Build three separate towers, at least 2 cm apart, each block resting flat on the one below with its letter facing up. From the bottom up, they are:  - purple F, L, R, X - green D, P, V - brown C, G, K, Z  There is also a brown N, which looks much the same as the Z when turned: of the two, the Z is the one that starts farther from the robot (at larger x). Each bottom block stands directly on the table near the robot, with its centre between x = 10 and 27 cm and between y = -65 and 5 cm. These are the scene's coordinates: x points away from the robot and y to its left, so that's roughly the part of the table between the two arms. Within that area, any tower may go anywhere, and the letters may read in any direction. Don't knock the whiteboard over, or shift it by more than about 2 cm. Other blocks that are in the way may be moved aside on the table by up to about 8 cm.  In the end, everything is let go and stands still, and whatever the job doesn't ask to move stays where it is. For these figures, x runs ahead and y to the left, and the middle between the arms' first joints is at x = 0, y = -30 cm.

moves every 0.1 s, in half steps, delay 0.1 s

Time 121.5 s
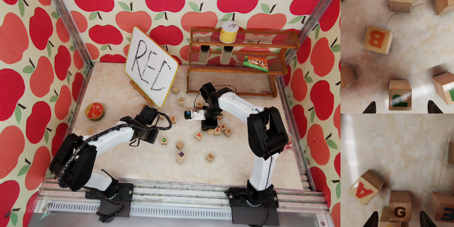C560 R538725365481598499505502600048 L472726350513594532591502459055

hold
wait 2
R497514507504502501500 L507514505502504498500
R495526513506504503500 L512524512505506495500
R495530513506506503500 L512526512505506495500
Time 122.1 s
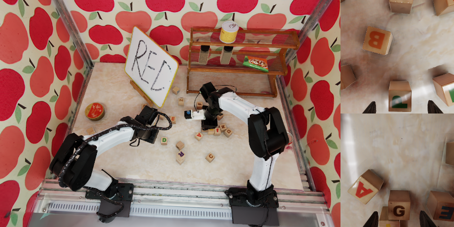C560 R537726365481598500505501600048 L473728351513594532591502459055

R498534508 L511524508503504496500
R499534506 L509516508503504496500
R502536502498502500500 L507516505
R502534500 L504518499
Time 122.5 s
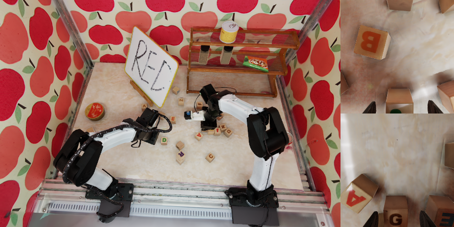C560 R537728366479598503506499600048 L473732352513593533591502458055

R502534498 L504514499
R503538493493502497500 L500512498498504500500
R504538489491502496500 L499512496
R507538487491502496500 L497512493496504501500
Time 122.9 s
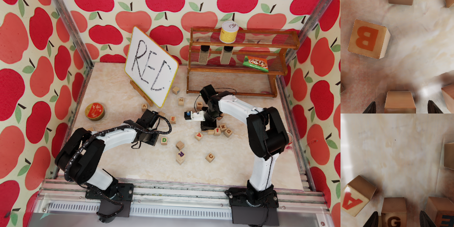C560 R537729366479598504506498600048 L473734351513594533591502458055

R507538487491502496500 L500510492
R504536489491502496500 L501506494
R503532493493502497500 L501502496
R503532493493502497500
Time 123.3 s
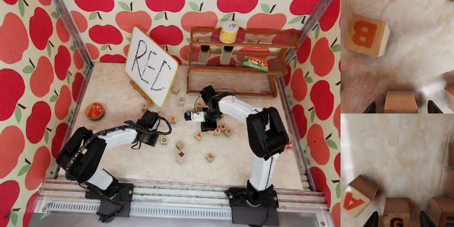C560 R538730366480598503507499600048 L473735351512594532591502458055

R503528493493502497500
R503518494
R500506498
hold
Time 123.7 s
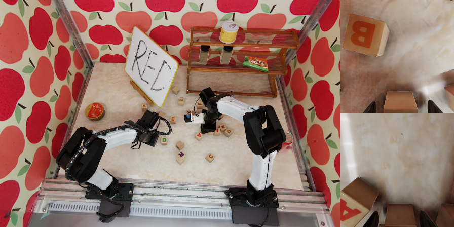C560 R538734365481598499507502600048 L473736350513594531590502457055

hold
hold
hold
R500498500500498500469 L500500500500500500461
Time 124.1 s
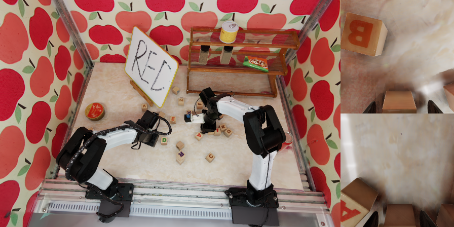C560 R538734365481598500508502600048 L473736350513594531590502456055

R500498500500498500469 L500500500500500500461
R500498500500498500483 L500500500500500500479
R500500500500498500488 L500500500500500500487
R500500500500500500488 L500500500500500500487
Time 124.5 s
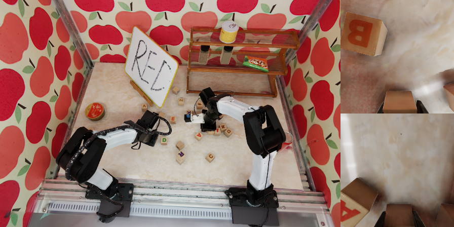C560 R538734365481598500508502600029 L473736350513594531590502456030

R500500500500500500488 L500500500500500500487
R502490492496500497490 L493492493498498502490
R503482486493500497490 L487482483493496505490
R495454493494502497490 L485460483493484505490
R488428500496504497490 L485436485493474505490
R485414505500518500490 L515414499502460500490
R487412502504530501490 L542404506508452500490
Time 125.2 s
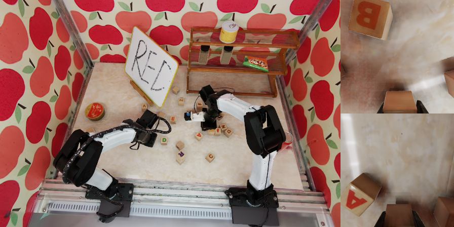C560 R538728366482598498510504599029 L472730347509596527593502463030

R493420474504538503490 L561422500509452498490
R496422456507542503490 L564442498506454499490
R498434459509536504490 L541468498504460501490
R503452440506536503490 L535488499504464503490
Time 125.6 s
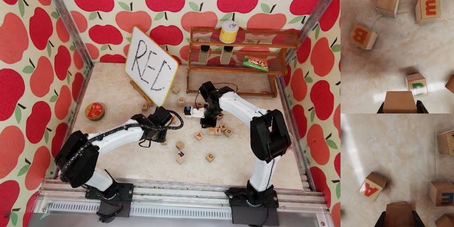C560 R537719361482598503527502596029 L485720347508595532597500477030

R507466430504536503490 L535494501504468503490
R506474436502530502490 L531494506506474501490
R502472437506530503490 L521504508506480501490
R502474437507532503490 L504516511506484501490
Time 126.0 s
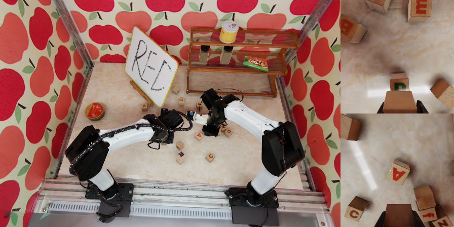C560 R539716350484599504540503591029 L491722345504595531599500486030

R504482438506530503490 L500518512506488501490
R504484436507536503490 L497520514508490502490
R506490436507542505490 L496520511506492503490
R504494446507536503490 L496514511506494503490
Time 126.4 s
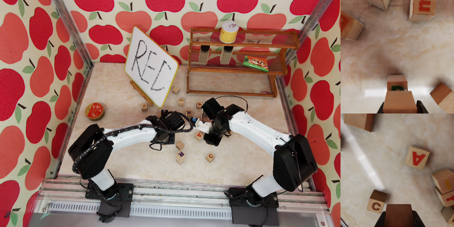C560 R541716338486599506553503585029 L491725345503595531599500489030

R502498456507538505490 L496508511506494503490
R500502469509540506490 L496502509506494501490
R500508467507538505490 L494500509506494503490
R497510483507530505490 L494500509506496503490
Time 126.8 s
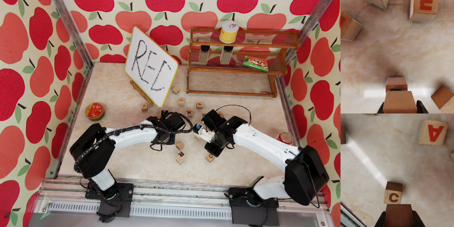C560 R543718329488599507566503575029 L491726345503595532599500490030

R492512500509524506490 L494500509506496503490
R490512508509518506490 L495500507506496503490
R490512510509512506490 L495500503
R488510510509508506490 L496502501
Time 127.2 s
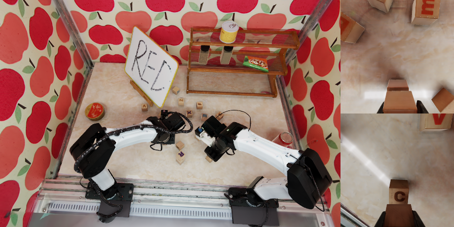C560 R544721327488599509573503568029 L491726346502594534600501491030

R488510510509506506490
R490512508507504503490
R490512508507502503490
R490508508507502503490
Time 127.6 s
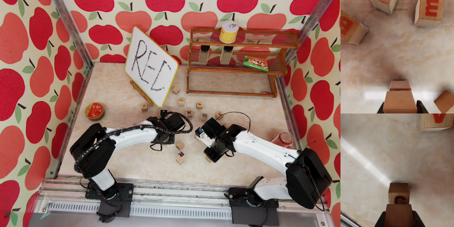C560 R543723327488599510574502567029 L490726347501594535600502492030

R490504508507500503490
R490498508507500503490
R490498508506500503490
R491498506
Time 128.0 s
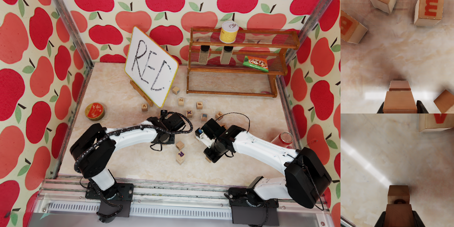C560 R543724328488599511574502567029 L490726346501594535600502492030

R491498506
R493498505
R495498503
hold
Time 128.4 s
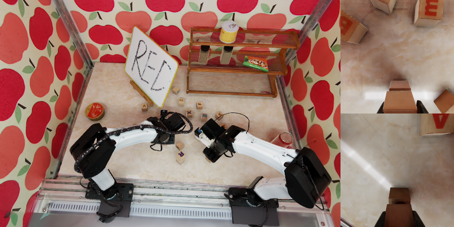C560 R542724328487598512574502567029 L490726346501594535600502492030

hold
hold
hold
R500506502502500502490 L506506501
R497512504 L509512504501500496490
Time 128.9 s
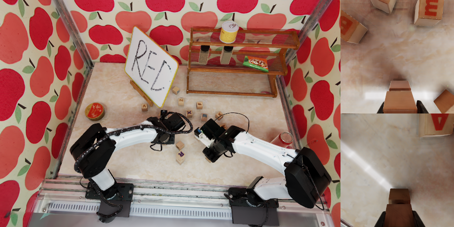C560 R542724328487598513574501567029 L490726346501594535600502492030

R498514502 L508516502
R498512502 L504514501500500498490
R500510500500502500520 L502508500498500500518
R500506500500502500520 L502504500498500500518
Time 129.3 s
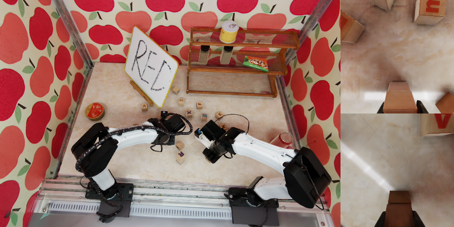C560 R542726328486598513575501567033 L491728346501594535600502492033

R503498496498500498515 L498498498498500502534
R507492493494500497500 L495492495498500502521
R510482492495502495500 L491486492495500503511
R510470490495502495500 L488480490495500505500
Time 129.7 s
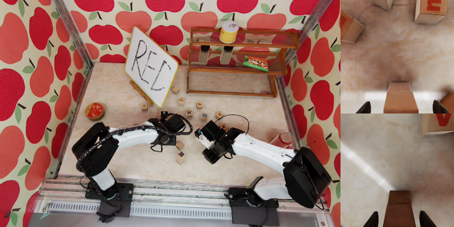C560 R543727327487598512575501566048 L490729346500594534600503492067

R502448502498510500500 L490452490495500503500
R491430513504518503500 L495424495
R471430533507524505500 L501412506501502496500
R458440547509526508500 L502418513503502493500
